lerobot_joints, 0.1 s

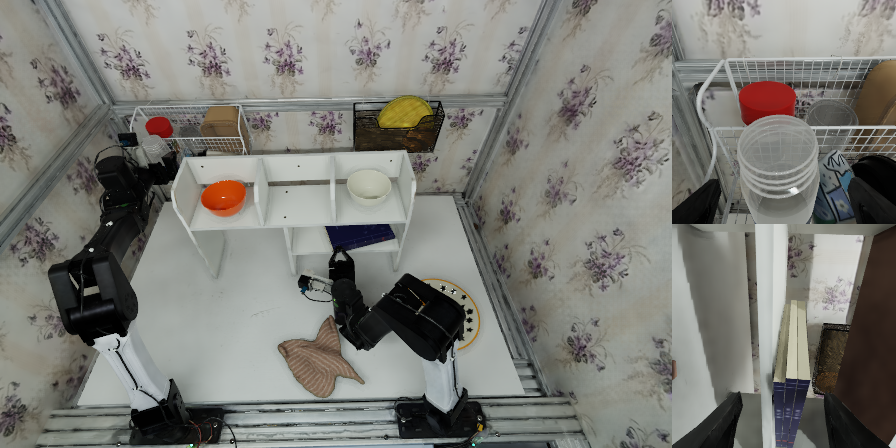R joints 44 110 35 70 41 -89, 381 -79 132, 100 6 -5, 5 4 100, 59. L joints 15 114 94 18 16 1, 600 423 327, 100 0 -3, 0 -100 0, 89. Camera -144 -63 876, 66 -1 -75, -2 -100 -1
{"right_j1.pos": 44.2, "right_j2.pos": 110.4, "right_j3.pos": 34.9, "right_j4.pos": 70.4, "right_j5.pos": 41.3, "right_j6.pos": -88.6, "right_grip.pos": 66, "left_j1.pos": 15.2, "left_j2.pos": 114.2, "left_j3.pos": 94.1, "left_j4.pos": 17.5, "left_j5.pos": 15.8, "left_j6.pos": 0.8, "left_grip.pos": 99}

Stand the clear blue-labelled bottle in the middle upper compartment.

{"right_j1.pos": 43.9, "right_j2.pos": 110.8, "right_j3.pos": 36.7, "right_j4.pos": 69.9, "right_j5.pos": 41.0, "right_j6.pos": -88.7, "right_grip.pos": 67, "left_j1.pos": 14.8, "left_j2.pos": 116.5, "left_j3.pos": 96.9, "left_j4.pos": 14.9, "left_j5.pos": 15.3, "left_j6.pos": 0.8, "left_grip.pos": 100}
